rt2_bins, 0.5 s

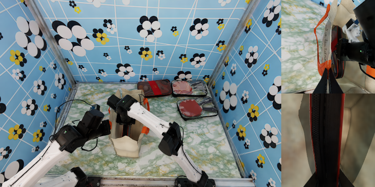R 296 76 147, 16 5 -99, -3 -100 -6, 24. L 228 158 242, 59 -28 -76, 4 -93 37, 3. Camera -101 -17 914, 63 1 -78, 2 -100 -1

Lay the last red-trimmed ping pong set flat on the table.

0 127 104 170 149 127 128 255 128 128 128 128 128 128 255
